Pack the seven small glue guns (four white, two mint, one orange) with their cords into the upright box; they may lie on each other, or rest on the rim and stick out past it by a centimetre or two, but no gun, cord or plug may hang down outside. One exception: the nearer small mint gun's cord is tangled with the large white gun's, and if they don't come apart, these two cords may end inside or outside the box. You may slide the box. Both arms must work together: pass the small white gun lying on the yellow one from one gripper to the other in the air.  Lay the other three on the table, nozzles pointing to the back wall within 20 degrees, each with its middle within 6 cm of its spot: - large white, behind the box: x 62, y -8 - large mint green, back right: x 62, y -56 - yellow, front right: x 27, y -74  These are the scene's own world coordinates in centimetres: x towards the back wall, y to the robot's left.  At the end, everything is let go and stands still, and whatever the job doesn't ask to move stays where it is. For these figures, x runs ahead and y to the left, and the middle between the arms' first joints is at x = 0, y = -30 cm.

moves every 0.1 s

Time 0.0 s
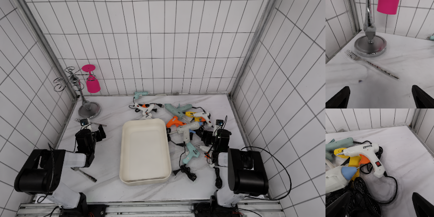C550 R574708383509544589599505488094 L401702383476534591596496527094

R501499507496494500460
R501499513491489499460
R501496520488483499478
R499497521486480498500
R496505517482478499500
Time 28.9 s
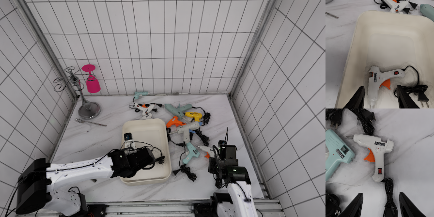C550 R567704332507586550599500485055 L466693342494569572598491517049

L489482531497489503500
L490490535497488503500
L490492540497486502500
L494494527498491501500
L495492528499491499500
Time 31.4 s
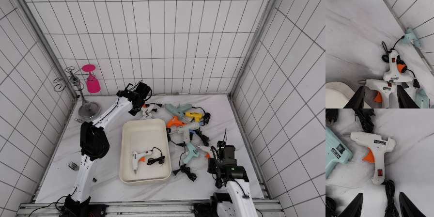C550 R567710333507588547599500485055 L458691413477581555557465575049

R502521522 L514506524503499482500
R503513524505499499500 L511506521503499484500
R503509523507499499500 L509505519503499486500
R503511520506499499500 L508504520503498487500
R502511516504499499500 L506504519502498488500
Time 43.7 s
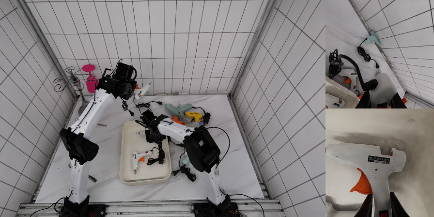C550 R488716373487596525597507522026 L459655414505569572547435560027

R503508502 L506466495508504496490
R503507501 L506467496508504496490
R504508500 L506470496508504496490
R505509499 L506472496507504497490
R504508499 L506475497507503497490
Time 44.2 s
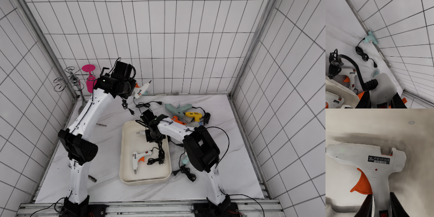C550 R488717373487596525597507523026 L459650413507567574547433557027

R503507499 L505481499506502497490
R502504498 L503489501504501498490
R502502498 L501497502
R501501499 L500504503
R501501499 L500507502
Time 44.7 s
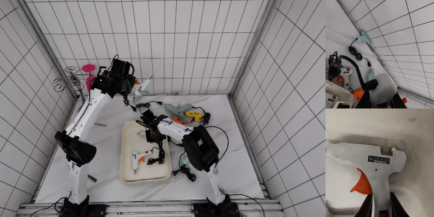C550 R489718373488596524597507523026 L461645412510563577546428552027

L500507502
R501501499 L500507502
R501501499 L500507502
R501500499 L500507502
R501500499 L500507502
R501500499 L500506501
L500507501
L500506501
R501501499499501500522 L500506501
R501501499499500500522 L500506501
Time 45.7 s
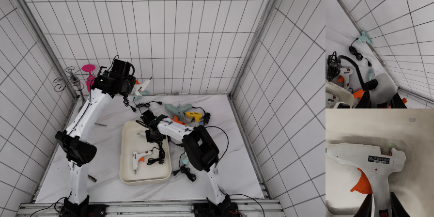C550 R489718373488596524597507523036 L461646413510563577546429553027

R501500499499501500520 L500503500
hold
hold
hold
hold
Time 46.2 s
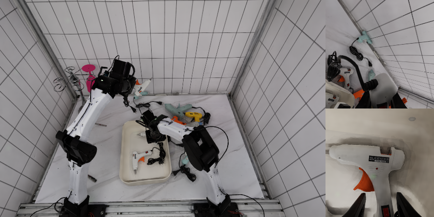C550 R489718373488596523597506523047 L461646413510563577546429553027

R501485499
R500470500
R499464501
R499455501
R501452497
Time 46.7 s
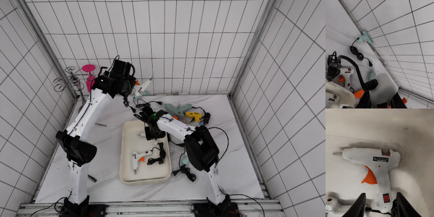C550 R488710374489597523597506523047 L461646413510564576547429553027

R503454496
R504450495
R507448494
R507450494
R515456492502500501500 L508496489500502499490
